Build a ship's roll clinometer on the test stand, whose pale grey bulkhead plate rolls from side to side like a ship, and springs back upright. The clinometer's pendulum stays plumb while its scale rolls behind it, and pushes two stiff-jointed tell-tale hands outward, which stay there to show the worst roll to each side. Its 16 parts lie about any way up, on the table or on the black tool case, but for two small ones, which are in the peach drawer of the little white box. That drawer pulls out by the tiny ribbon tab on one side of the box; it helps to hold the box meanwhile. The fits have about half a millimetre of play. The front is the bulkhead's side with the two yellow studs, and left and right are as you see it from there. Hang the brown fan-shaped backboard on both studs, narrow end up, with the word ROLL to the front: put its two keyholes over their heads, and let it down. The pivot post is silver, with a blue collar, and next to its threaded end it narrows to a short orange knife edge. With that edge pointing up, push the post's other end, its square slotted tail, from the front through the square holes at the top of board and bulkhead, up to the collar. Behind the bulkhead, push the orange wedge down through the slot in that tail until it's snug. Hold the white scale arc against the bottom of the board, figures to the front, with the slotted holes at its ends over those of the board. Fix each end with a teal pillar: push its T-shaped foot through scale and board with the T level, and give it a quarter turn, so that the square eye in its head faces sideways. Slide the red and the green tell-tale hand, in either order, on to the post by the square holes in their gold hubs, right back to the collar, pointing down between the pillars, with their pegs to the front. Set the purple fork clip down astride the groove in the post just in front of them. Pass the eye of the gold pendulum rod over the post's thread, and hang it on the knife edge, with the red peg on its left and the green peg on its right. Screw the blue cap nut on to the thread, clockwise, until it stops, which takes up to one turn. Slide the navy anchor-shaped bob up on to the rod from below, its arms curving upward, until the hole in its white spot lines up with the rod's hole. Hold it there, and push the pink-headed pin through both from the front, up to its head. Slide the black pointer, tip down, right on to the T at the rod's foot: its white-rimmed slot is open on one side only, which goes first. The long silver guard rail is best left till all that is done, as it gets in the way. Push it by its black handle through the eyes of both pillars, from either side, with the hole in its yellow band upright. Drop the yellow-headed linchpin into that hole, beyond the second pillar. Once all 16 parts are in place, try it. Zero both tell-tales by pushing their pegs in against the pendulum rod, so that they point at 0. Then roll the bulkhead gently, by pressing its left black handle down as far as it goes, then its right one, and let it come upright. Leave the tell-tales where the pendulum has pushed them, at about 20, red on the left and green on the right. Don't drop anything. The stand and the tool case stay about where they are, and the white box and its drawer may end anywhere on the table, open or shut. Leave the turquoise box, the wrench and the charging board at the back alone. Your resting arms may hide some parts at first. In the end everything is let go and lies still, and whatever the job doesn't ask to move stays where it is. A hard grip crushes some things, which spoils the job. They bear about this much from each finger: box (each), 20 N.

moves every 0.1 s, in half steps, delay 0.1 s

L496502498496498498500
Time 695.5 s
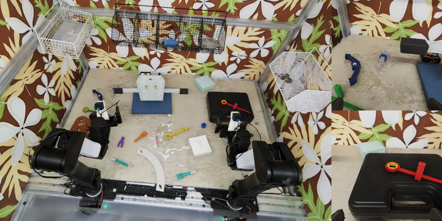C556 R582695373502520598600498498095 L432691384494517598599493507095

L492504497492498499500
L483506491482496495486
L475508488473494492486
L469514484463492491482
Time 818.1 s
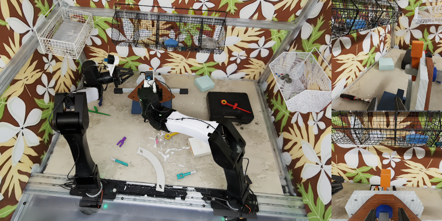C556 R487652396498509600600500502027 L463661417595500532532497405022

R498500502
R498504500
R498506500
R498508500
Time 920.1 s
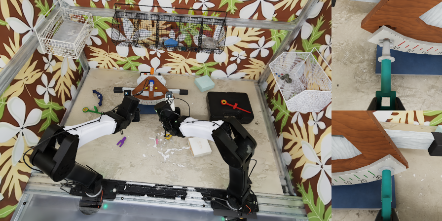C556 R509695390502552586600495501009 L461697384502570572600495502022

R505488510501500510492
R505490510501500510492
R505488510501500510492
R505488510501500510492
R505490510501500510492
R505490510501500510492
R505488510501500510492
R505490510501500510492
R505490508501500510492
R505490508501500510492
R505490510501500510492
R505488510501500510492 L500500502
R505488510501500510492 L500500504
R505488510501500510492 L500500504
R505488510501500510492 L500498506
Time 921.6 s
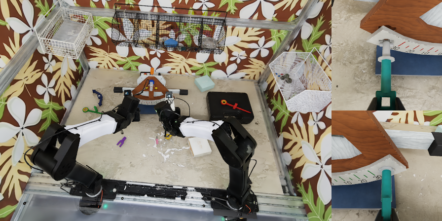C556 R509696390502552586600495501009 L461697384502570571600496502022

R505488510501500510492 L500496506
R505488510501500510492 L499496508
R505488510503500510492 L499496508
R505488510503500510492 L501496510
R505488510501500510492 L501496510
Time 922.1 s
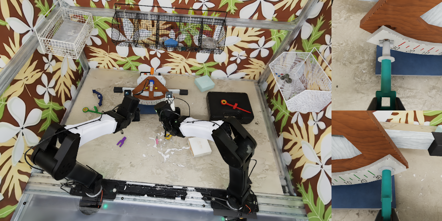C556 R509696390502552586600495501009 L461697384502570571600496502022

R505490510501500510492 L501496510
R505488510501500510492 L499494510
R505488510501500510492 L499494510
R505488510501500510492 L501494510
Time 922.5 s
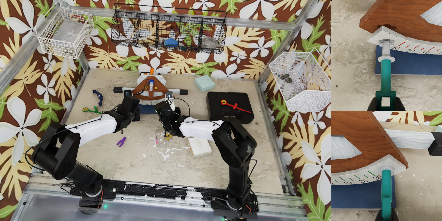C556 R509696390502552586600495501009 L461698384502571570600496501022

R505490510501500510492 L501494510
R505488510501500510492 L501494510
R505488510501500510492 L501492510
R505488510501500510492 L501492510
R505490508501500510492 L501492510
R505490508501500510492 L501492510
R505490510501500510492 L501492508
R505488510501500510492 L501492508
R505490510501500510492 L501492508
R505490508501500510492 L500494506
R505490508501500510492 L500494504
R505490510501500510492 L500494500
R505490510501500510492 L500496498
R505490508501500510492 L500496498
R505490508501500510492 L498496498
R505490510501500510492 L498496498
R505490510501500510492 L498496496
R505490510501500510492 L498496498
R505490510501500510492 L500496498
R505490508501500510492 L498498494
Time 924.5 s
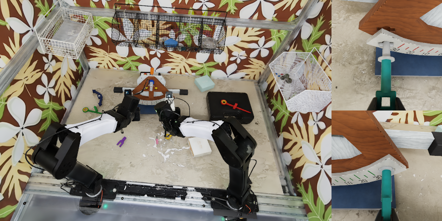C556 R509696390502552586600495501009 L461697385502570572600495502022

R505488510501500510492 L499504490
R505488508503500510492 L499506486
R505488508503500510492 L497506488
R505488508503500510492 L495506488
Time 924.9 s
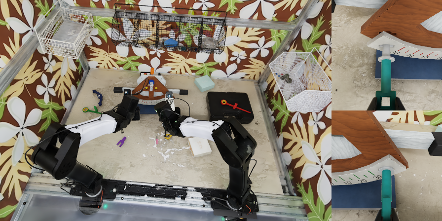C556 R509696390501552586600496501009 L461697385502569573600495502022

R505488508503500510492 L495506490
R505488508503500510492 L497506492
R505488508503502510492 L497508492
R505486508503502510492 L497508492
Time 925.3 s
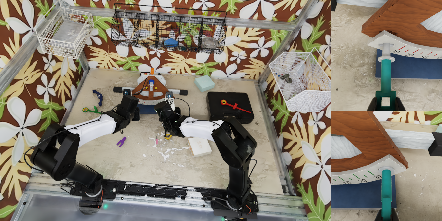C556 R509696390501552585600496501009 L461696385502568573600495502022

R505486508503502510492 L498506494
R505488508503500510492 L500504496
R504488504503500508492 L500502498
R504488504503500508492 L504496502500502500490
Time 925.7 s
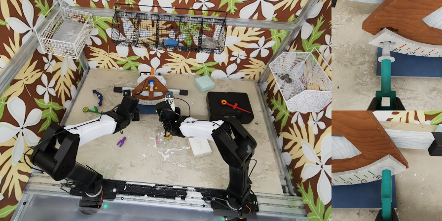C556 R509696390501552586600496501009 L460697384501570572600496502022

R504488502503500508492 L506492504
R504488502503500508492 L508488505
R504488502503502508492 L509486507
R504488502503500508492 L507482507502502502490
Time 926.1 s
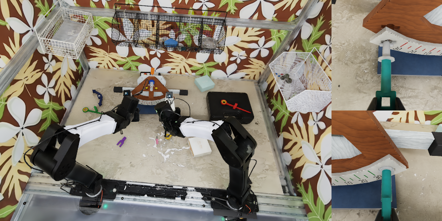C556 R509696390501552586600497501009 L460697384501570571600496502022

R504488502503500508492 L509478509
R504488502503500508492 L509474511502502502490
R504488502501500508492 L509472511502502502490
R504488502501500508492 L507472511502502504490
